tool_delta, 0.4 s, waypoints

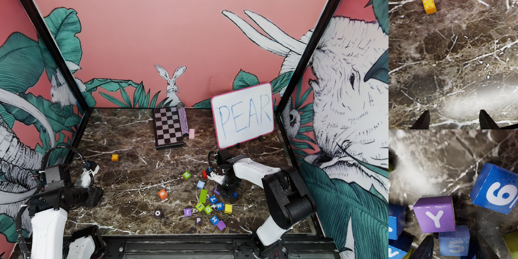R 164 891 361, 0 100 0, 63 0 78, 46. L -359 761 304, 9 88 47, 98 1 -20, 54. Camera 910, 2 78 63, 100 -2 0

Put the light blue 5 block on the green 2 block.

R500500502500499500501 L500500500500500500501
